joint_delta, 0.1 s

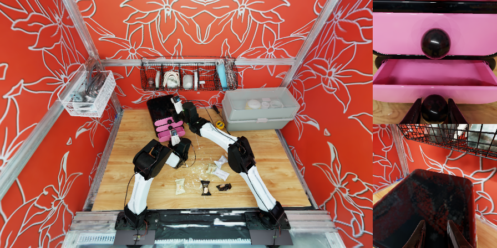R joints 40 143 128 1 0 -1, 553 154 202, 74 62 -25, 64 -77 1, 31. L joints -34 122 52 40 -51 -25, 452 157 36, 88 34 -32, 36 -93 1, 31. Camera -122 69 874, 64 0 -77, 0 -100 -1

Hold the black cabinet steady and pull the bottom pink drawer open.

R500512497466501503499 L421389471235485292496
